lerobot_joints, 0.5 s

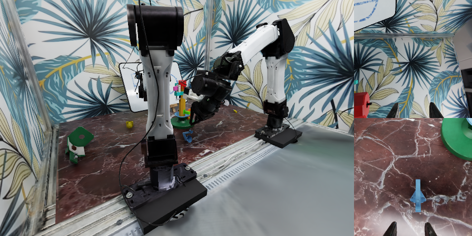R joints 83 106 76 -45 33 68, 136 75 107, 54 15 -83, 20 -98 -5, 29. L joints -23 81 29 68 26 -101, 336 77 298, 61 -75 24, -9 23 97, 30. Camera -301 462 349, 77 -53 -36, -57 -82 0
{"right_j1.pos": 83.3, "right_j2.pos": 106.1, "right_j3.pos": 75.9, "right_j4.pos": -44.5, "right_j5.pos": 32.8, "right_j6.pos": 67.5, "right_grip.pos": 31, "left_j1.pos": -23.0, "left_j2.pos": 81.2, "left_j3.pos": 29.4, "left_j4.pos": 67.9, "left_j5.pos": 26.4, "left_j6.pos": -101.0, "left_grip.pos": 32}

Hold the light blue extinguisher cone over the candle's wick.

{"right_j1.pos": 83.4, "right_j2.pos": 107.3, "right_j3.pos": 74.5, "right_j4.pos": -44.6, "right_j5.pos": 33.7, "right_j6.pos": 67.8, "right_grip.pos": 30, "left_j1.pos": -22.2, "left_j2.pos": 81.4, "left_j3.pos": 30.9, "left_j4.pos": 68.2, "left_j5.pos": 27.6, "left_j6.pos": -102.5, "left_grip.pos": 31}
